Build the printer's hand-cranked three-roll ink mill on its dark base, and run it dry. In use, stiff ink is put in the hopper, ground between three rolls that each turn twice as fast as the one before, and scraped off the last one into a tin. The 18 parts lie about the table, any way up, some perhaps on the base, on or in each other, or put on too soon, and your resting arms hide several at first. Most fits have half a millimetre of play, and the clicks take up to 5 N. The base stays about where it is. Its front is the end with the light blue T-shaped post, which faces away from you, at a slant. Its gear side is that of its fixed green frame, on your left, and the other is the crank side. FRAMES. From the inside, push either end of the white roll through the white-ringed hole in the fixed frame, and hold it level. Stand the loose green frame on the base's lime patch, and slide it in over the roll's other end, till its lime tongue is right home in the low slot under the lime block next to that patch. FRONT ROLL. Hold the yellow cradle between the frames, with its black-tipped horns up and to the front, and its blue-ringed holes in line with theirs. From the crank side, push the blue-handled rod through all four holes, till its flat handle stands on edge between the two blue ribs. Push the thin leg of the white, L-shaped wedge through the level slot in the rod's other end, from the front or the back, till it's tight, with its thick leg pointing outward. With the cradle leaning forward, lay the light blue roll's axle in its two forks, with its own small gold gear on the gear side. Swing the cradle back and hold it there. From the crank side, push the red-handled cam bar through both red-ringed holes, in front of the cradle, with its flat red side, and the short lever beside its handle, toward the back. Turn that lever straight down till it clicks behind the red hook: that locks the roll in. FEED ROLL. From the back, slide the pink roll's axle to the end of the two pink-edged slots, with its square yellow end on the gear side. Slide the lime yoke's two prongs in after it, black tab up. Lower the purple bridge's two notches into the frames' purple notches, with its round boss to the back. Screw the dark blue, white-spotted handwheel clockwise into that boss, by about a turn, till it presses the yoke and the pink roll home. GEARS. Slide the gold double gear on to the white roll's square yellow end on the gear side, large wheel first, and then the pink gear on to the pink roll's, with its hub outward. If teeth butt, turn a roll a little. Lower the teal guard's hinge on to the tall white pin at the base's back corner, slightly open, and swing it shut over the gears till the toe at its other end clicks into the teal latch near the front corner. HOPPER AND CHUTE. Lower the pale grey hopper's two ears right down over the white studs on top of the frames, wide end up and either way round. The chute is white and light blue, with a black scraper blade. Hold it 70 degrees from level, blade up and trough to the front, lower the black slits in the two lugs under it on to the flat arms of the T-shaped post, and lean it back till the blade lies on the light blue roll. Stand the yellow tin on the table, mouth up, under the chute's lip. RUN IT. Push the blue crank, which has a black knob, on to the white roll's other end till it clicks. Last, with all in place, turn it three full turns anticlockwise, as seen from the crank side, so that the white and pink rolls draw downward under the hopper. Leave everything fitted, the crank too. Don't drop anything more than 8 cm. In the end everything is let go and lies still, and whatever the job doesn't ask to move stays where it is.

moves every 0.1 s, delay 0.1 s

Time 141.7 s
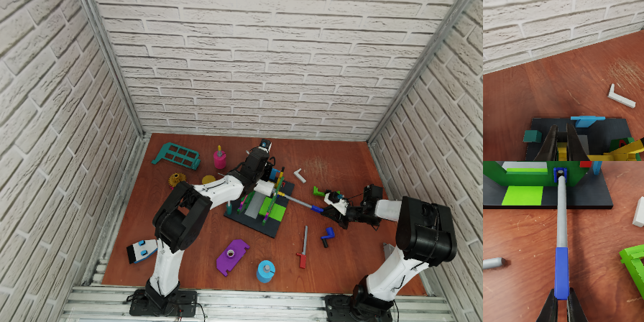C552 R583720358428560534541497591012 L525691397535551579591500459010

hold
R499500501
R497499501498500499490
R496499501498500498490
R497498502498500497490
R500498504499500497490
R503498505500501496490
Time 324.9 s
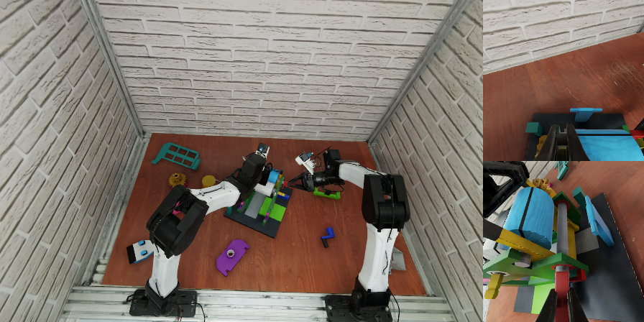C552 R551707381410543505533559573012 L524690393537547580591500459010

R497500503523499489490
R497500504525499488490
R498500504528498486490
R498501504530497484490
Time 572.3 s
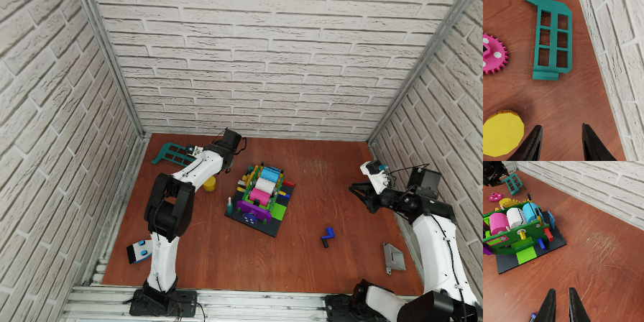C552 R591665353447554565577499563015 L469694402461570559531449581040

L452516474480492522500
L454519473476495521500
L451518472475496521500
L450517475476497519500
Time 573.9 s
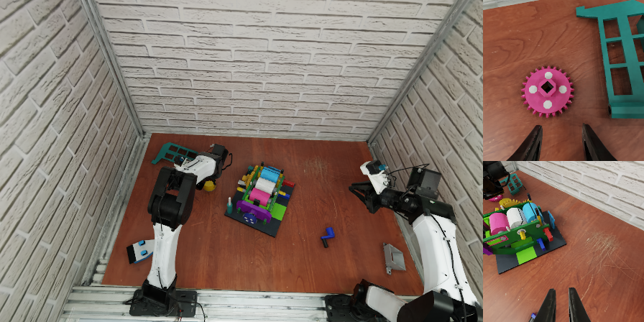C552 R591665353447554565577499563015 L449715390439573531537492593040

L476496491496497509500
L477496490495497509500
L477496489495497509500
L477495490495497509500
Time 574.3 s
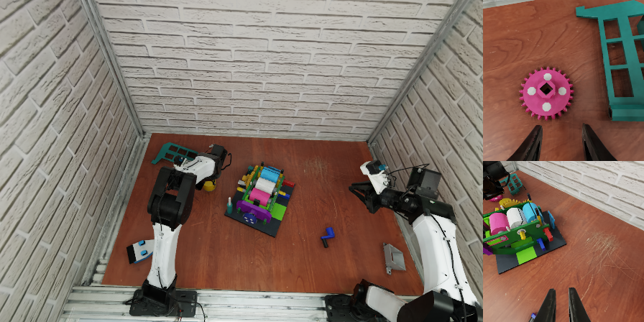C552 R591665353447554565577499563015 L448716390440573531537491593040

L477495490495497509500
L479495490495498508500
L486496491495499506500
L493497494497500504500
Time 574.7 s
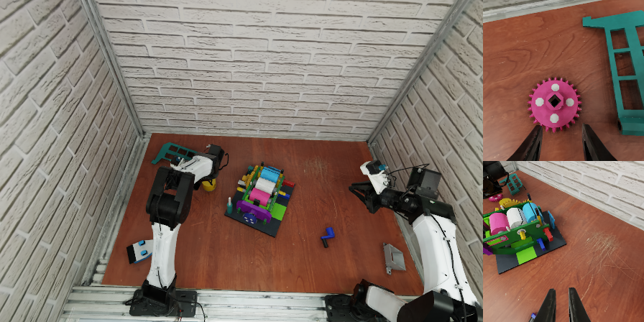C552 R591665353447554565577499563015 L444715389435571528535495594040

L498497498
L500498500
L502499501
L502499501
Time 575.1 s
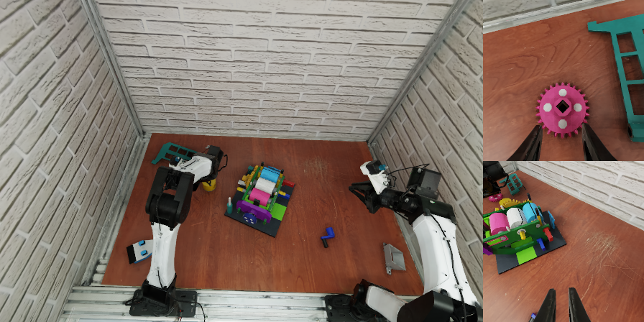C552 R591665353447554565577499563015 L442715388433569526535499594040

L502499501
L502499501
L502499501
L502499501
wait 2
L493506504500499499500
L486513506
L483517508
L482521507499500499500
L488520506
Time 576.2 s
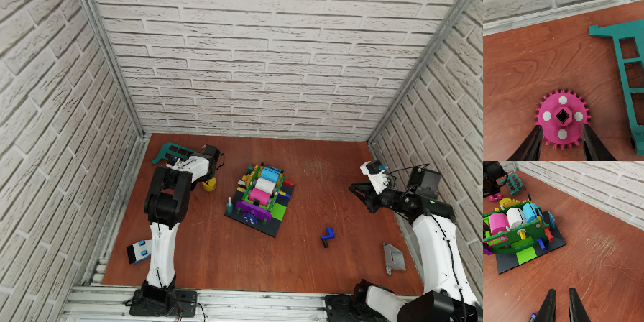C552 R591665353447554565577499563015 L438716389432569526534498594040

L493518506
L497514505
L499512504
L499511502
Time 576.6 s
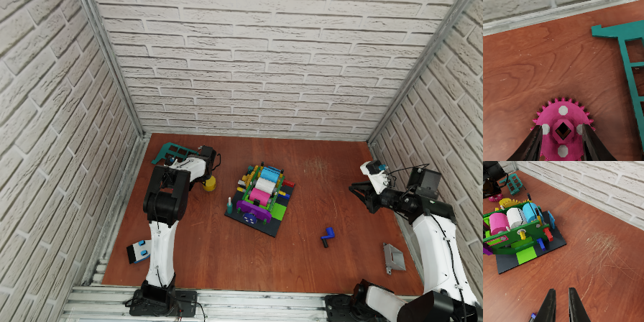C552 R591665353447554565577499563015 L436719390432569526535498594040

L499511501
L499510501
L499511500
L499509500
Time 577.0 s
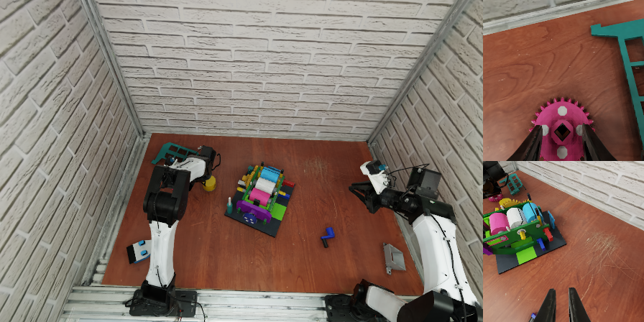C552 R591665353447554565577499563015 L436719390432569526535499594040

L500505500
hold
hold
L500500500500500500470
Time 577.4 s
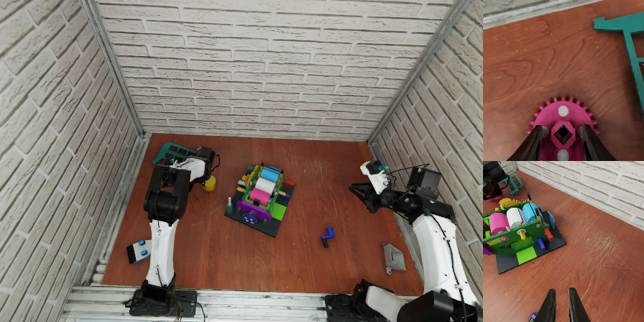C552 R591665353447554565577499563015 L436721390433570525535500594040

L500500500500500500470
L500500500500500500483
L500499500500500500489
L500499500500500500489
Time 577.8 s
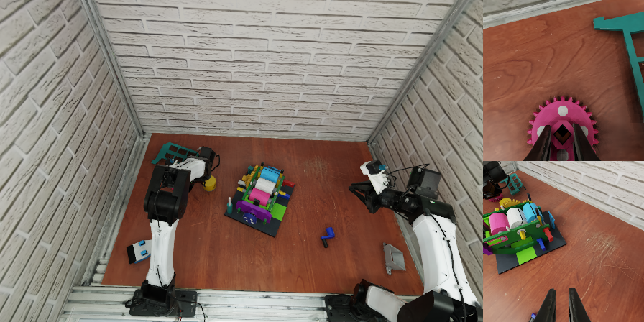C552 R591665353447554565577499563015 L436721390434570525535500594022

L500499500500500500489
L500496500
L500492500
L500482500
L500471501
L500472501
L500473503
L501475505504500500490
L501476505504500500490
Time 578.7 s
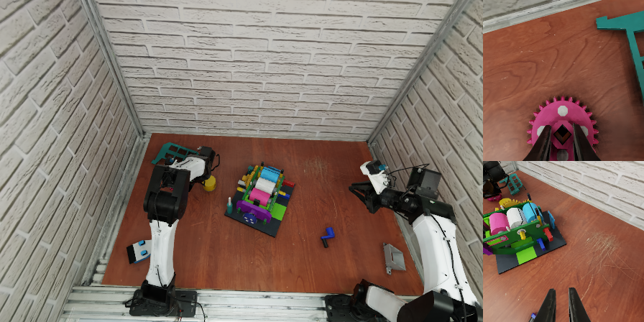C552 R591665353447554565577499563015 L436720389433571523535503594022

L501476506505500500490
L501476507505500500490
L501479507505500500490
L501486505504500500490
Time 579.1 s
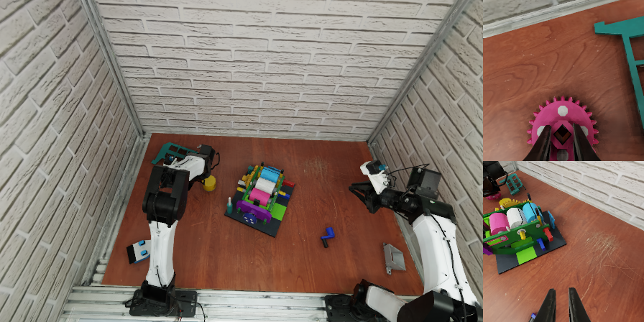C552 R591665353447554565577499563015 L436717390434571524535501594022

L500496501
L499501499
L499503499
L499503499
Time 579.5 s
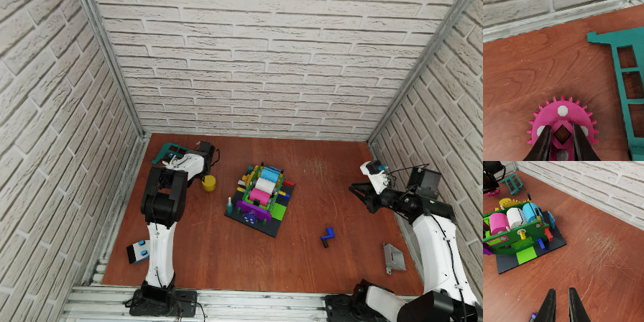C552 R591665353447554565577499563015 L436714391434570526535498594022

L499503499
L499503499
L499503499
L499502499
L499502499
L499502499
L499502499
L502490500499500498490
L505478501499501496490
L514470506499503489490
L522464511500505481490
L530463511500506475490
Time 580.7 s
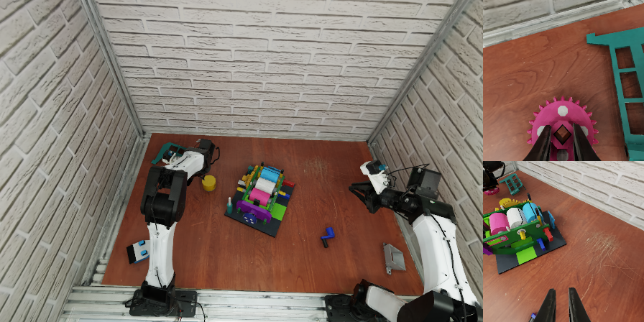C552 R591665353447554565577499563015 L437710392436572525536500593022

L533466508499507472490
L535469504498508471490
L537471501497509471490
L539472498497510471490
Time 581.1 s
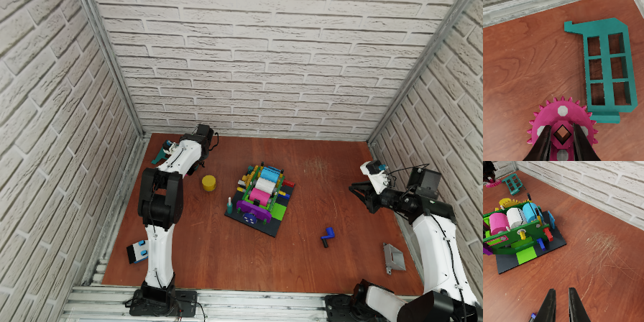C552 R591665353447554565577499563015 L445701396455585529540490591022

L540470497498511470490
L540472494497511470490
L540473493497511470490
L541477490496511470490
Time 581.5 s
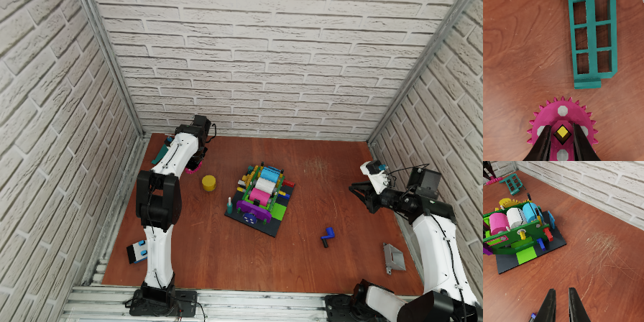C552 R591665353447554565577499563015 L454695395479594527545484588022

L542480488496511470490
L542483486495511470490
L541484486495510470490
L540486486495510470490
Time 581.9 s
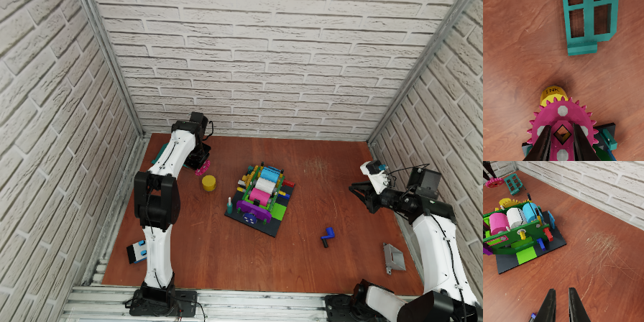C552 R591665353447554565577499563015 L463694391504598521548480586022

L540489486494509470490
L539493484493509470490
L538499482492508470490
L536504479490508469490
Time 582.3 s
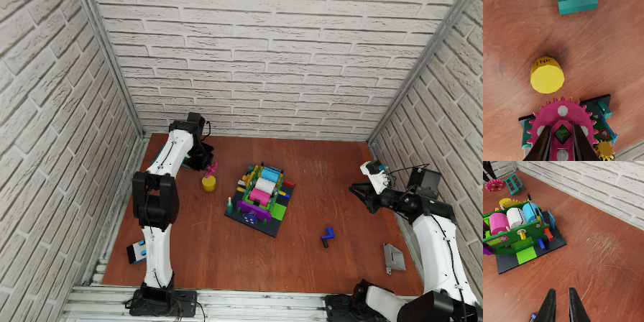C552 R591665353447554565577499563015 L471693388527595514548474584022

L535506478489507469490
L535503481490506469490
L535503482490505468490
L534503482490504468490
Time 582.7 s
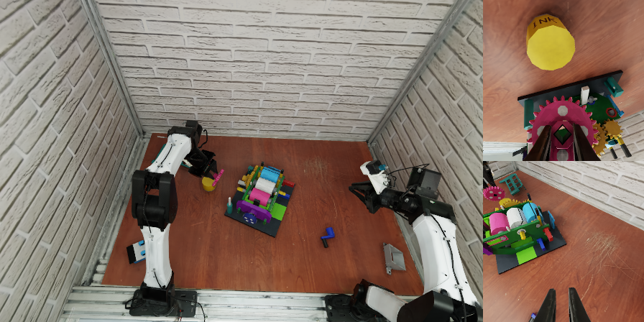C552 R591665353447554565577499563015 L477697382545589503547474584022

L532502484491503469490
L526500490493501475490
L524499494495501480490
L523498496497500485490
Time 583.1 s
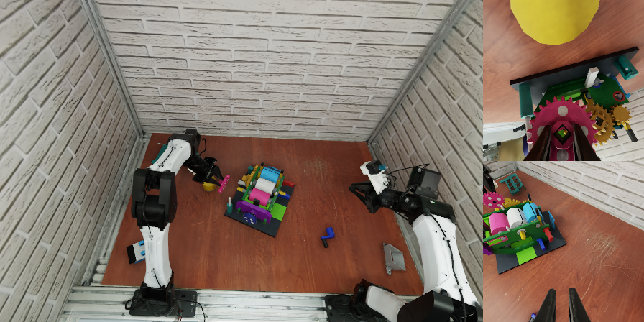C552 R591665353447554565577499563015 L484699376563578494544471585022

L522499495497500487490
L520499495497500488490
L520495496497500489490
L521492496498499490490
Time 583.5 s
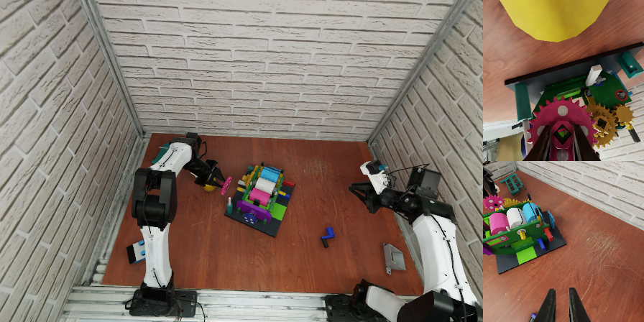C552 R591665353447554565577499563015 L486701375567574493542469585022

L522491496497499491490
L521491495497499491490
L518487497498499491490
L514487497498499491490
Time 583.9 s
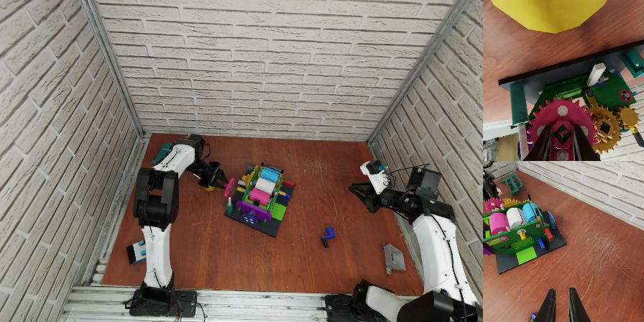C552 R591665353447554565577499563015 L489703374568573492542470586022

L512486498499499492490
L512485498499499492490
L512486497499499492490
L512486497498499492490
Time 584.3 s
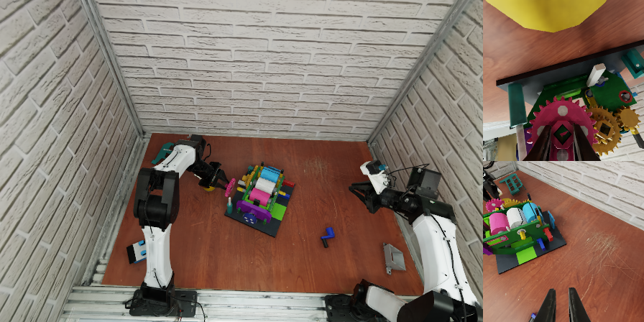C552 R591665353447554565577499563015 L490703374568573493541470586022

L511486497499500492490
L508487499500500493490
L505490499500500495490
L503494500
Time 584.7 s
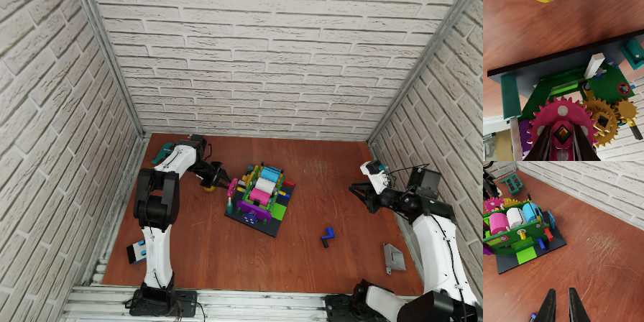C552 R591665353447554565577499563015 L492700374572569492539469586022

hold
hold
hold
hold
